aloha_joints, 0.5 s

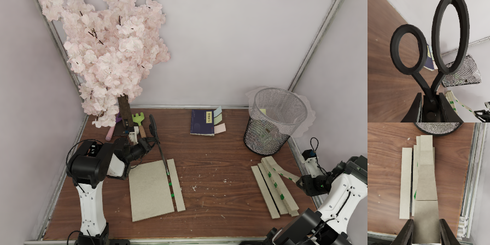R joints -51 68 61 -69 -24 -60, 196 -436 171, 45 9 -89, 21 -98 0, 32. L joints -8 118 41 68 39 -60, 444 144 87, 69 -71 -14, -20 -36 91, 22. Camera -148 24 888, 66 -1 -75, 0 -100 2
[-0.134, 2.064, 0.716, 1.178, 0.673, -1.052, 0.24, -0.895, 1.181, 1.065, -1.208, -0.411, -1.039, 0.36]

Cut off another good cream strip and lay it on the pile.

[-0.140, 2.038, 0.740, 1.137, 0.672, -1.025, 0.00, -1.035, 1.164, 0.806, -1.046, -0.483, -1.221, 0.00]
